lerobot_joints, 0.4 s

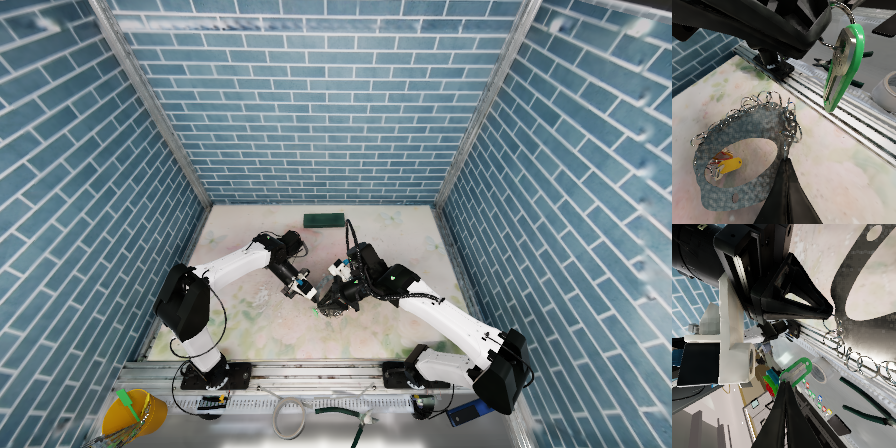R joints 43 68 58 -41 -44 60, 135 -19 235, -15 82 -55, -9 -57 -82, 2. L joints -34 102 75 -63 54 102, 185 12 154, -45 -67 -59, -73 66 -18, 1. Camera -131 -50 894, 65 -1 -76, -1 -100 1
{"right_j1.pos": 42.8, "right_j2.pos": 67.5, "right_j3.pos": 58.2, "right_j4.pos": -41.2, "right_j5.pos": -44.2, "right_j6.pos": 59.9, "right_grip.pos": 2, "left_j1.pos": -34.2, "left_j2.pos": 101.5, "left_j3.pos": 75.2, "left_j4.pos": -62.9, "left_j5.pos": 53.9, "left_j6.pos": 101.8, "left_grip.pos": 1}

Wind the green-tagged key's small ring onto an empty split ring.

{"right_j1.pos": 42.8, "right_j2.pos": 67.5, "right_j3.pos": 58.2, "right_j4.pos": -41.2, "right_j5.pos": -44.2, "right_j6.pos": 59.9, "right_grip.pos": 0, "left_j1.pos": -34.2, "left_j2.pos": 101.5, "left_j3.pos": 75.2, "left_j4.pos": -62.9, "left_j5.pos": 53.9, "left_j6.pos": 101.8, "left_grip.pos": 0}
